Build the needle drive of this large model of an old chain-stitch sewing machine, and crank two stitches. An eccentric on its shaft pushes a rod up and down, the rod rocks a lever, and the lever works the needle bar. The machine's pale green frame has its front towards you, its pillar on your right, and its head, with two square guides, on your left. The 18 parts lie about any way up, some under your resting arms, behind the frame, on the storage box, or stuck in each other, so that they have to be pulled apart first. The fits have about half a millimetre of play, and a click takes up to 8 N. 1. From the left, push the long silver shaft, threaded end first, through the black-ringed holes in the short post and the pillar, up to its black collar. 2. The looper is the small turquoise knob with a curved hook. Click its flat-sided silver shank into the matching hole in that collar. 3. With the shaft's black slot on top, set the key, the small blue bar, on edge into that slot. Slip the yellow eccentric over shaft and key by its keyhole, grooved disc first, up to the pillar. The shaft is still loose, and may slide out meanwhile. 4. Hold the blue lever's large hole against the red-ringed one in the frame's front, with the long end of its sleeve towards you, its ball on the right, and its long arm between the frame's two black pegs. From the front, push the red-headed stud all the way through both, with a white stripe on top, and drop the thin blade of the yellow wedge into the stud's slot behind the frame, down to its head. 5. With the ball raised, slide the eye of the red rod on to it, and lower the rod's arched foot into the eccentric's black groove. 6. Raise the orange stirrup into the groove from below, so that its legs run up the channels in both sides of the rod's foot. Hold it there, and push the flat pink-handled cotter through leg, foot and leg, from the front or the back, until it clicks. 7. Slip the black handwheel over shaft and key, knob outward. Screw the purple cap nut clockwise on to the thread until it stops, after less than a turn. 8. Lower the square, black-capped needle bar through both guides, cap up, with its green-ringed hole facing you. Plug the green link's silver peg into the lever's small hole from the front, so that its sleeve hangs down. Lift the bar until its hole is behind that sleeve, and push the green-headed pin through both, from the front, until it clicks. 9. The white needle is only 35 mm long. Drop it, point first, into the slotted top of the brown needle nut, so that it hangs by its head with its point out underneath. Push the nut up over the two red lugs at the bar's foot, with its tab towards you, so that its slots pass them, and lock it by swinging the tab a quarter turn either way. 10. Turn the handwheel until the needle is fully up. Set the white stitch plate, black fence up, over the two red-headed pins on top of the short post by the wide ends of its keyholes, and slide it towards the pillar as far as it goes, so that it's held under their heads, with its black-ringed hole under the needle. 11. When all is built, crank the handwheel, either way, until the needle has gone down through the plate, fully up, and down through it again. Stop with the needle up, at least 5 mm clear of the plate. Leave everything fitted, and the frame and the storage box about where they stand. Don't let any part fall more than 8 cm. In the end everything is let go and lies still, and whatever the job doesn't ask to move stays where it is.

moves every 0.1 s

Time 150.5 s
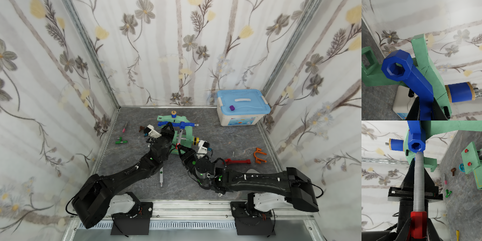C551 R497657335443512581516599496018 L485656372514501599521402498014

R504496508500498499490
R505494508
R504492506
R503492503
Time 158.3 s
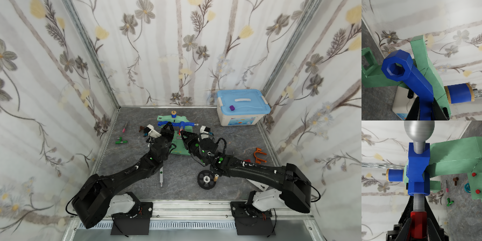C551 R501655355440512579515599496018 L485656372514500599521402497014

R504501521
R503501516
R504501512500503499490
R506501510500504499490
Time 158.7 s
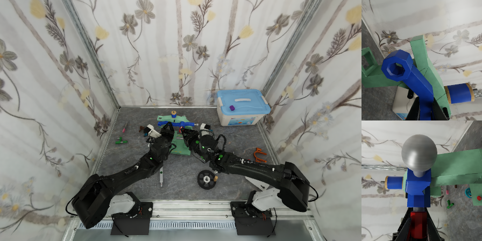C551 R501655358440513579516599496018 L485655372514500599521402497014

R507501511500505499490
R509501512500506499490
R508501512500506499490
R508501511500506500490
R506501509500504500490
R504502507500503500490
R503502506
R503502505500502500490
R503502505
R503502505
R503502505
R503502505
R503502505
R502502505
R502502505
R502501504
R502501504
R502502504
R503502504
R502502504
R502502504
R502502502
R501502499
R500502496500501500490
R499502495
R499502495
R500502495
R500502496
R500502496
R501502496
R501502496
R501502497
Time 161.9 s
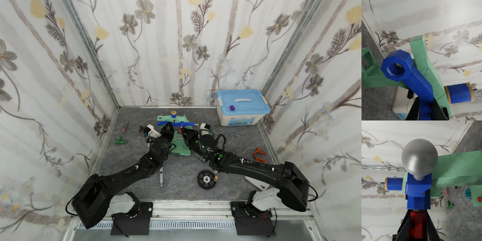C551 R501655359441513580516599496018 L485655372514500599521402497014

R501502497
R501502497
R501502497
R501502497
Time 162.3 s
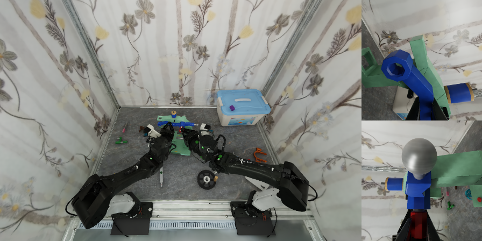C551 R501655358442512580515599496018 L485655372514500599521402497014

R501502498
R501502498
R501502498
R501502498
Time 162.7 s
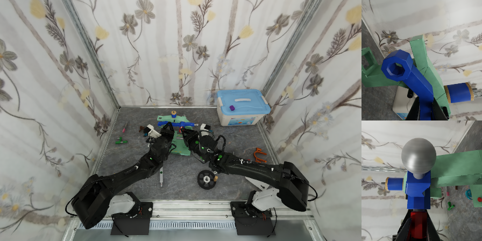C551 R501655358442512581515599497018 L485655372514500599521402497014

R501502499
R501502499
R501502499
R501502499
R501502499
R501502499
R502502504
R504501509
R506501511499502499490
R506501511500502499490
R508501512500504499490
